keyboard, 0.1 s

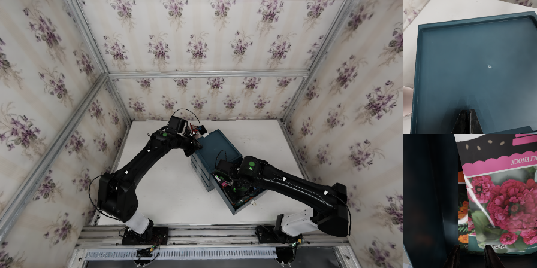R 137 696 247, -2 100 3, 87 0 50, 24. L -9 657 474, 69 67 28, 37 1 -93, 0. Camera 889, 0 76 65, 100 0 0

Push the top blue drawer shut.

R> d2 r20 w6 i2 j3
